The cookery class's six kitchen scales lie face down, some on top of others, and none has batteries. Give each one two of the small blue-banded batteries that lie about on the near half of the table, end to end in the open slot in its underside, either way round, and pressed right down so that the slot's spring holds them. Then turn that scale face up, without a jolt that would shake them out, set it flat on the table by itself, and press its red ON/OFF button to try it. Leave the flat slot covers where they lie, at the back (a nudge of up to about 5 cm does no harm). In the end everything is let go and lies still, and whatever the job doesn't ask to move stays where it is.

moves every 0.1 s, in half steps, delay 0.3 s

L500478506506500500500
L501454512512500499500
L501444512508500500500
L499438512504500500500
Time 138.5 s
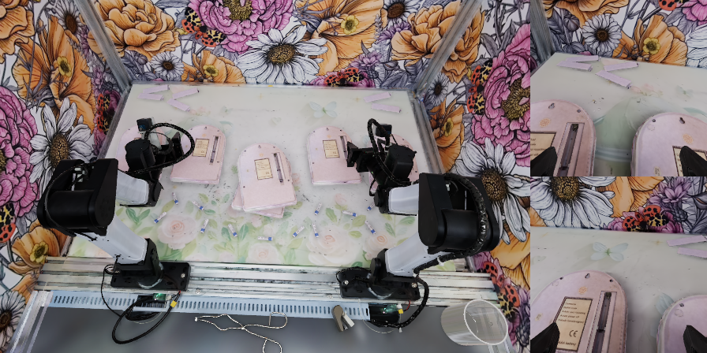C560 R576682386486530594599504514093 L422681394499528596600493503093

L502454502488492495491
L507480490471484488491
L516508467457478484486
L519530447449472481490
L520550427445468481486
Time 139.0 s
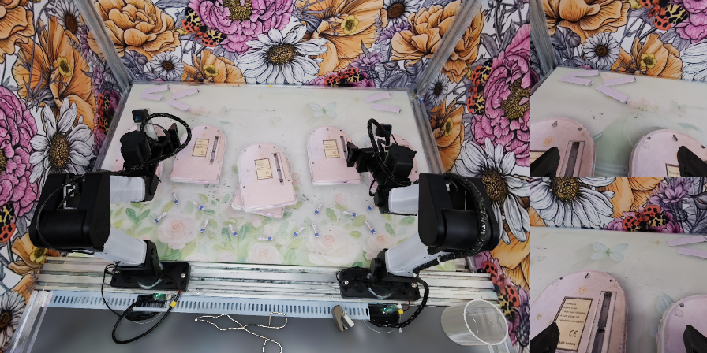C560 R576682386486530594599504514093 L422671396498525597600492504087

L519558415445464483491
L508548429455470488495
L506544428459468488490
L508538425459466488491
L506526438467470490495
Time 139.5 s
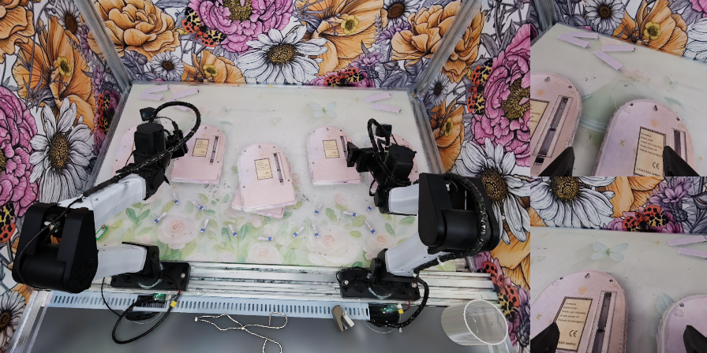C560 R576682386486530594599504514093 L431674386494549587597483517066

L512526433467470490491
L510530425465468490491
L506524436471470492495
L510526431469470492490
L510532425465468490490
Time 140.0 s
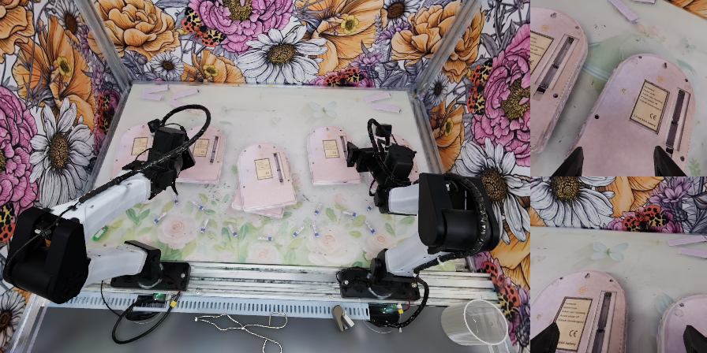C560 R576682386486530594599504514093 L436681375488568572593482533051

L508528435470472494495
L510532431466472494491
L514536425463470492491
L512530435468474494495
L512534433467474492500
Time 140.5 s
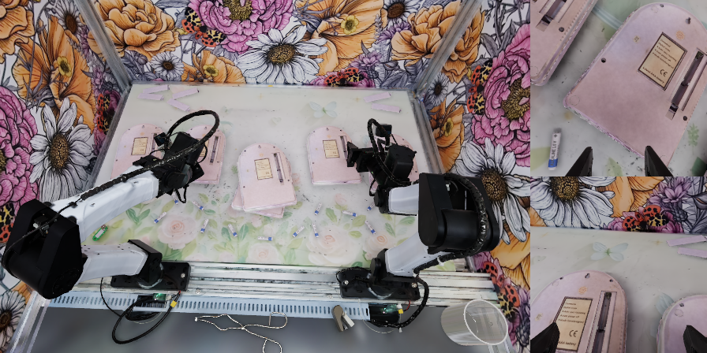C560 R576682386486530594599504514093 L443687362486582555585482549035

L510532437467476492500
L515532439469478492500
L509522451476482493500
L504522464476482493500
L500524472476484495500
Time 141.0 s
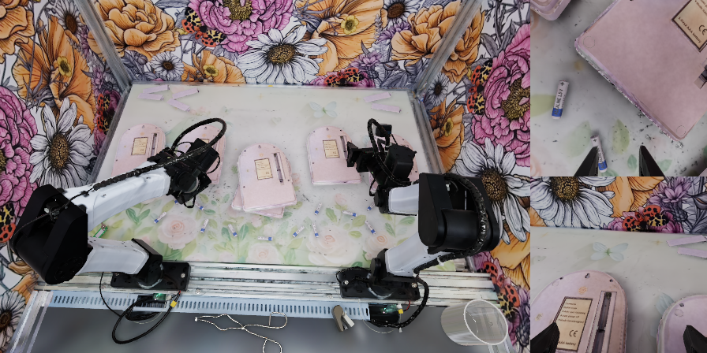C560 R576682386486530594599504514093 L447693353486591539578486561030

L499526476474486495500
L497522478476486497500
L495518482480488497500
L493510484484490499500
L491510484480488497500
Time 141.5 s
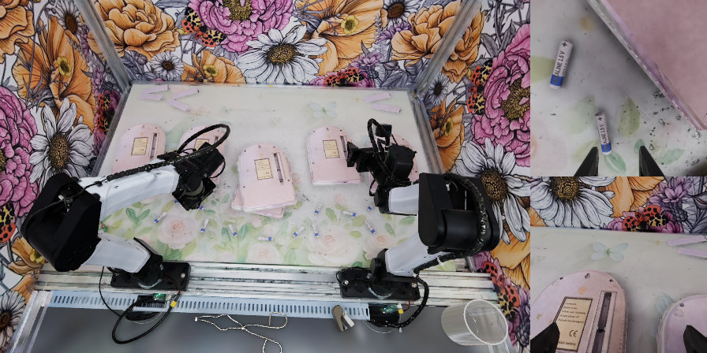C560 R576682386486530594599504514093 L450698349489596526572490568030

L491512486474484495500
L491516484468482494500
L493512482474486495500
L493504478480492499500
L493498478486496501500
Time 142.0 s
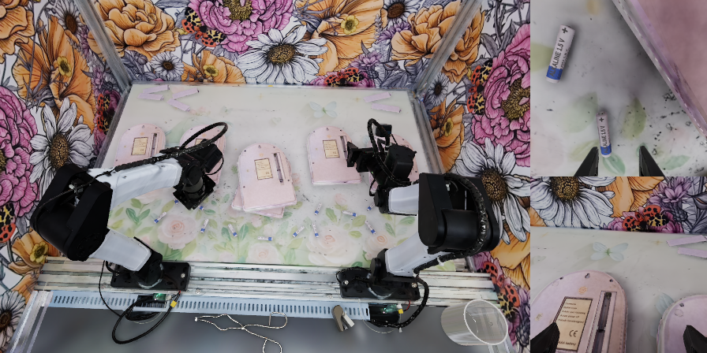C560 R576682386486530594599504514093 L450701349492598516567493574030

L491496480488498503500
L489498483490496505500
L487498483490496505500
L487498485492498504500
L489500489494498504500
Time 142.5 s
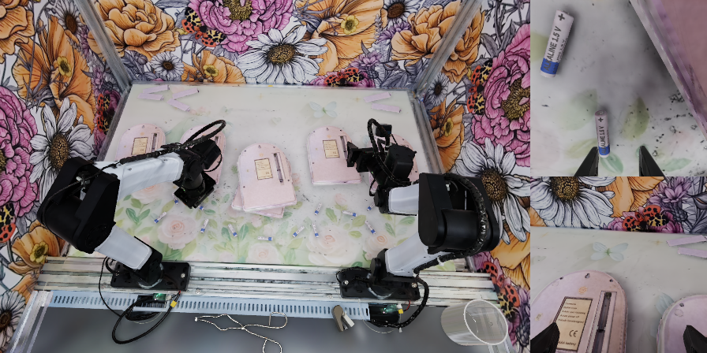C560 R576682386486530594599504514093 L451703348495599510564495576030

L494500492
hold
hold
hold
hold
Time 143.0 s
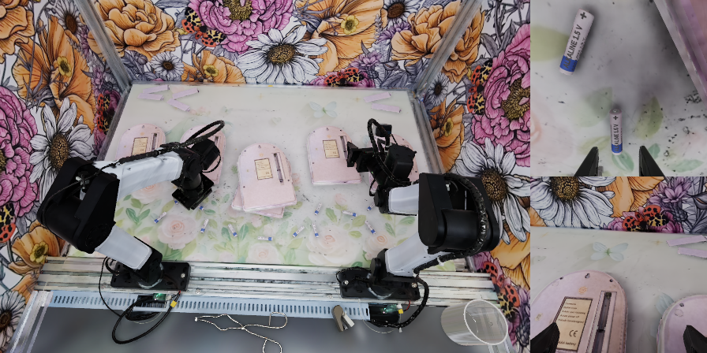C560 R576682386486530594599504514093 L449702346493600506563500577030

L498514506500498500500
L497530510
L497536512
L498538508
L500532504
L500528502
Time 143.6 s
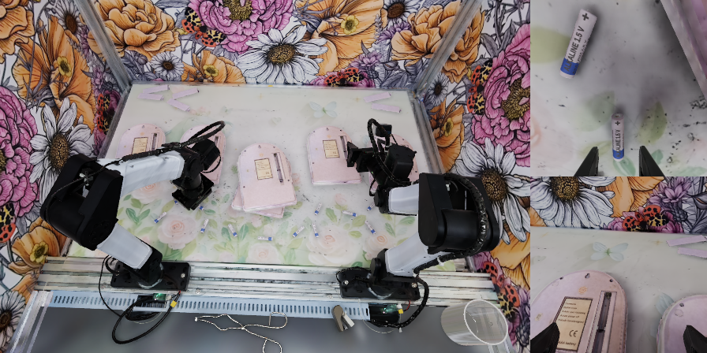C560 R576682386486530594599504514093 L449704346492600504562501578030

L500520500502500500500
L498516496
L498512494
L498512492
L498510494
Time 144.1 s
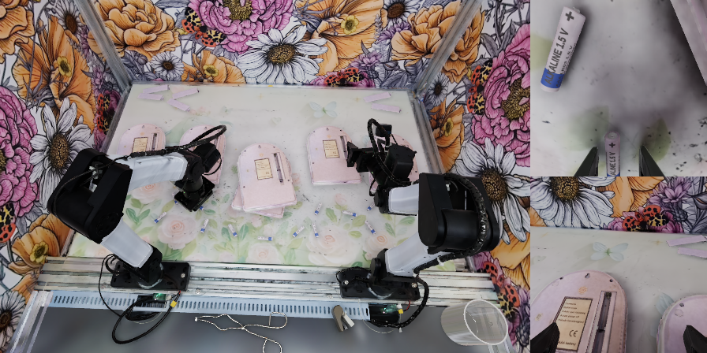C560 R576682386486530594599504514093 L449709347492600505562501579030

L498510494
L498510494
L498510494
L498510494500500500470
L496510494500500500470
L495510490498500502489
L496510492498502500491
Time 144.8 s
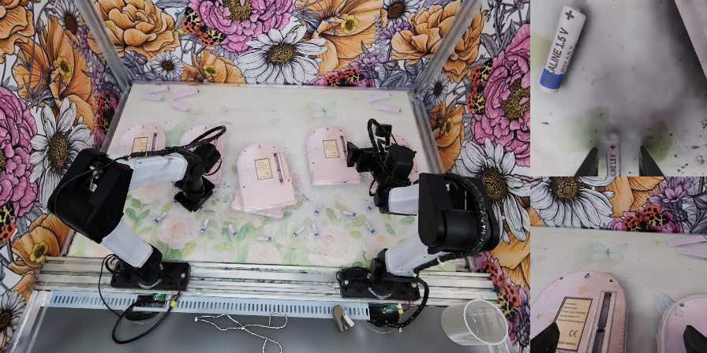C560 R576682386486530594599504514093 L449709347493600505562500579021

L496510492498502500491
L496510492498502502491
L496508492
L496506492
L496486494
L498466498500502500491
L498446498
L500426502
L497420510508516502491
L487424513512528507491
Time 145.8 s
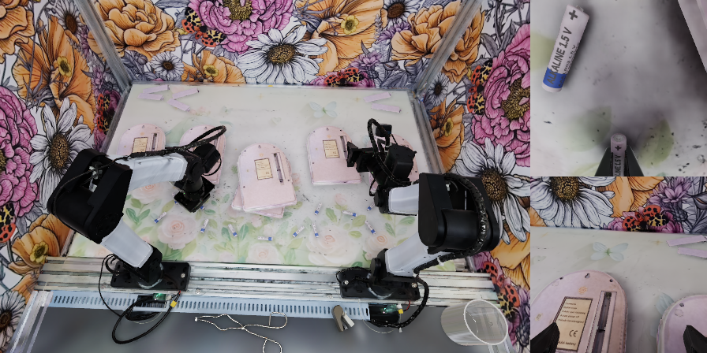C560 R576682386486530594599504514093 L448707347492600504561502579009

L468434528513536511491
L455438547513538511491
L446440565513538511491
L461454550511530509491
L463462552513534509491
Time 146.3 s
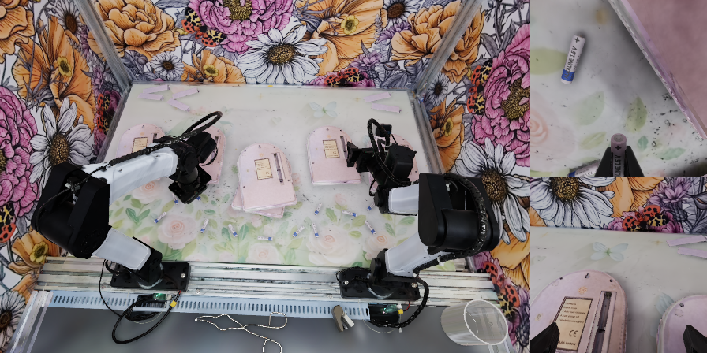C560 R576682386486530594599504514093 L447696350493599511569497572009

L457468557513536509491
L448464573515536509491
L464468566514530507491
L466472572516534507491
L462476576517536509491
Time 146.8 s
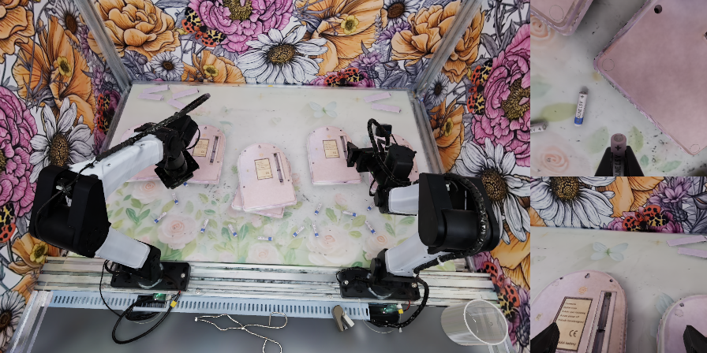C560 R576682386486530594599504514093 L438690359491598517579497561009

L451474589519538509491
L466476576518530505491
L470476578520534505491
L469478582520536505491
L457478595522538505491
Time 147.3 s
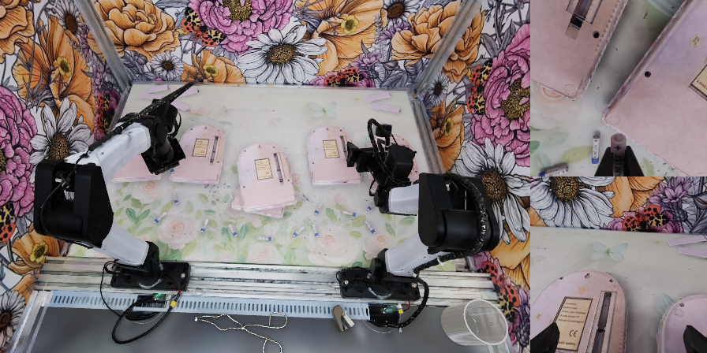C560 R576682386486530594599504514093 L427687371489597523588498547009

L468478580520532503491
L471478582520534503491
L469480588522536505491
L456482601524538505491
L467482582522530505491
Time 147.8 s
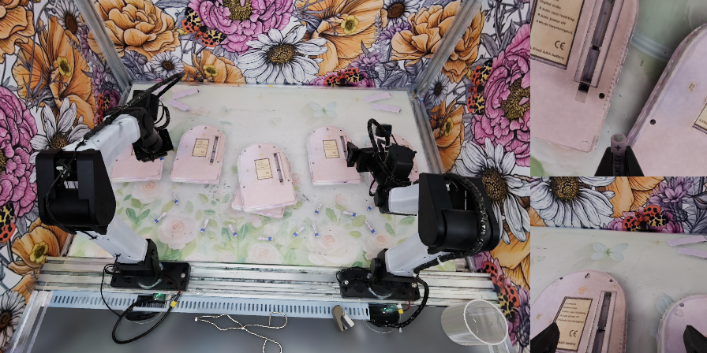C560 R576682386486530594599504514093 L420687381491595529594499535009

L470488578522532505491
L476492573522532505491
L472496576522532505491
L472496572522528505491
L478488567522526503491
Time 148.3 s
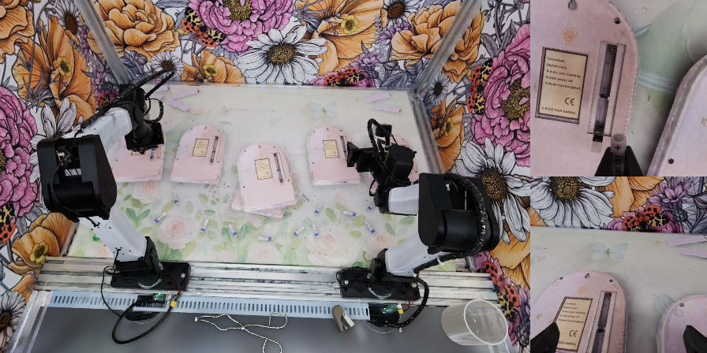C560 R576682386486530594599504514093 L412689391493594535598500520009

L489488553522520503491
L494488540520514501491
L500492528516512501491
L501502518512508499491
L501506512510506499491
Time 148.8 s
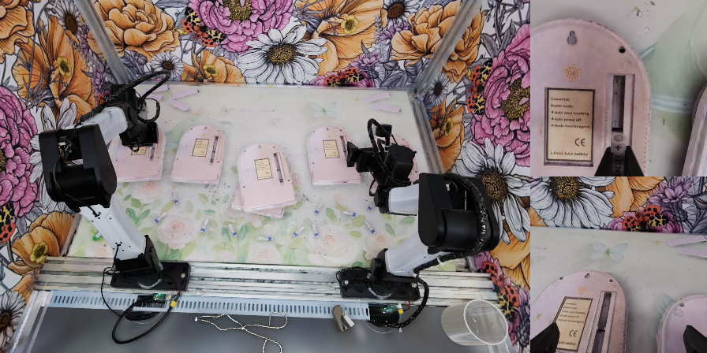C560 R576682386486530594599504514093 L407693398496592539600500509009

L501506512510506499491
L501502514512506499491
L499496518512506499491
L499490520512506499491
L499486522512504501491
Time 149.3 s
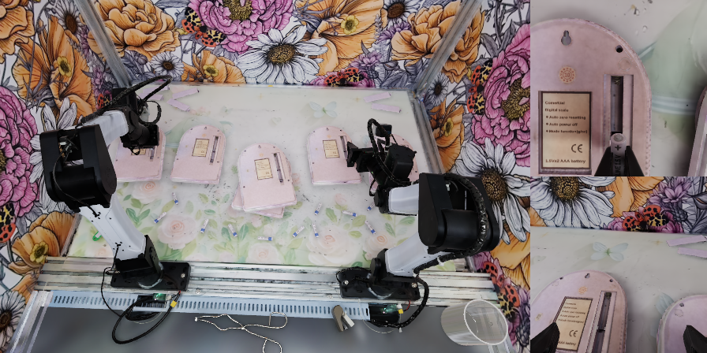C560 R576682386486530594599504514093 L408695397497591540600500507009

L499486522512504501491
L499488520512504499491
L501490516510504499491
L501492510506504500491
L500494506
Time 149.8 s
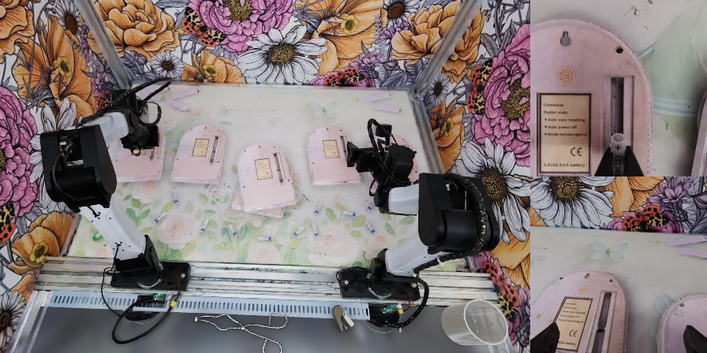C560 R576682386486530594599504514093 L407695398497591542600500506009

L500494504
L500496502
L498496500
L498496500
hold
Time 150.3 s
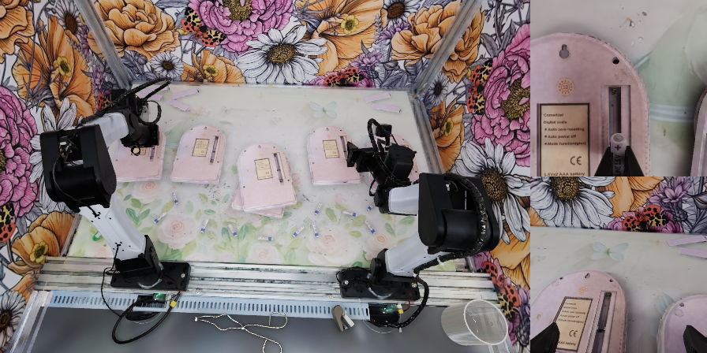C560 R576682386486530594599504514093 L408695400498589545600500504009

L500496502
hold
L500496502
hold
hold
L500496502
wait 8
L500510496
L496520494
L497528490
L497534484
L497530486
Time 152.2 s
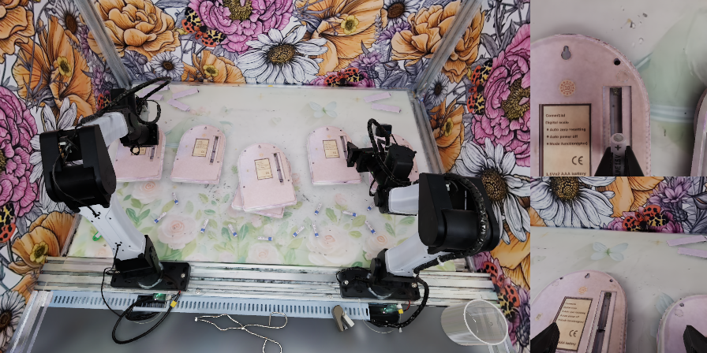C560 R576682386486530594599504514093 L407694400498589545600500504009

L497524488
L497518490
L499520484
L499516482
L499510482
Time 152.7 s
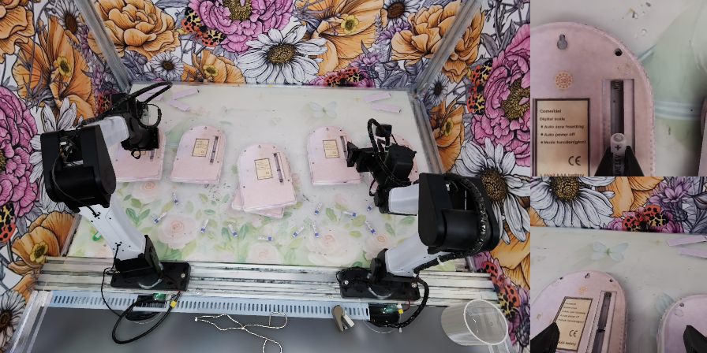C560 R576682386486530594599504514093 L407698398498589545600500504009

L499504484
L499500486
L497502488
L498502492
L498504494
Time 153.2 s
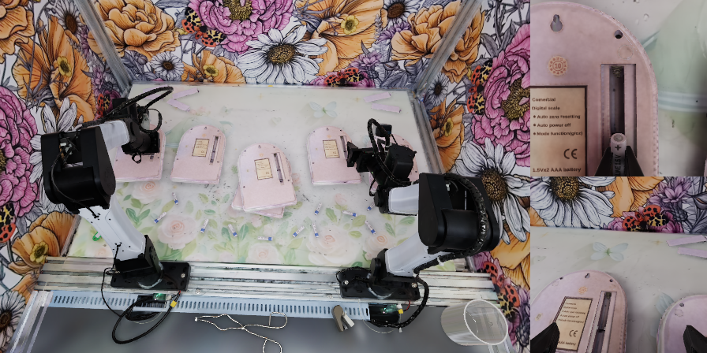C560 R576682386486530594599504514093 L407699396498590544600500505009

L500504494
L500504494
L500504494
L500504496
hold
hold
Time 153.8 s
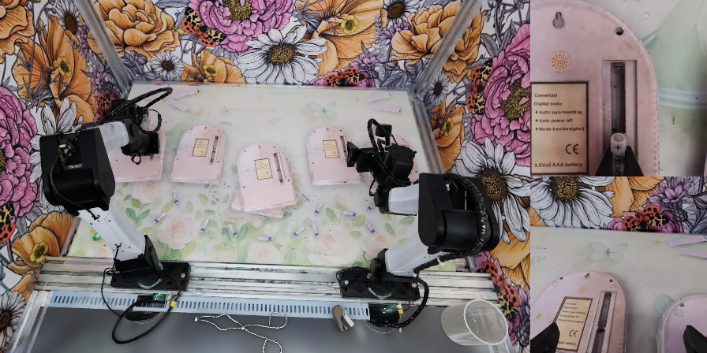C560 R576682386486530594599504514093 L407699395498590545600500505009

hold
hold
L500500498500500500514
L500498498500500500507
L500480498500500500505
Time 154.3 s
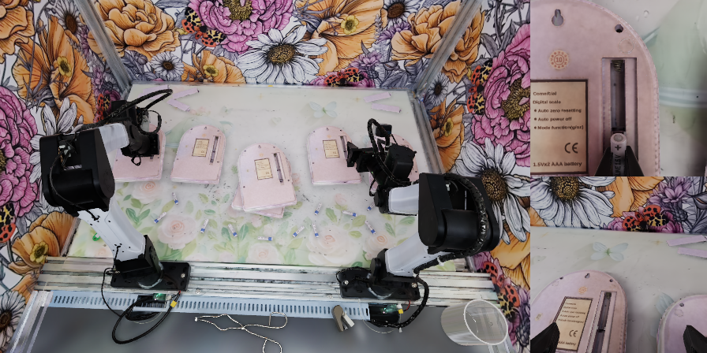C560 R576682386486530594599504514093 L407700395498589545600500504009

L498460498
L498442498
L498430500
L503440482490512505500
L510460457480528505500
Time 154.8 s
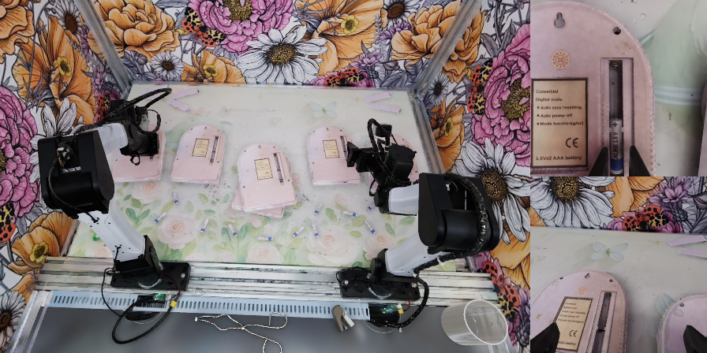C560 R576682386486530594599504514093 L407696394499589546600499504016

L518484427474534505505
L525496408472536506505
L530500398474536505500
L525506418478526503500
L525514418478526501500
